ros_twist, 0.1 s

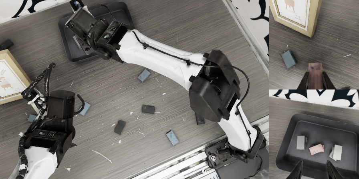R 521 -12 118, 65 8 -76, 15 -99 2, 40. L 351 197 70, 60 25 -76, 37 -93 -2, 21. Camera 147 -5 760, 22 -10 -97, -40 -92 0

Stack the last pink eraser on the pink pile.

right_twist: {linear: {x: -0.064, y: -0.117, z: -0.006}, angular: {x: -0.03, y: 0.16, z: -0.02}}
right_gripper: {position: 0.041}
left_twist: {linear: {x: 0.084, y: -0.088, z: 0.038}, angular: {x: -0.06, y: -0.04, z: -0.48}}
left_gripper: {position: 0.011}
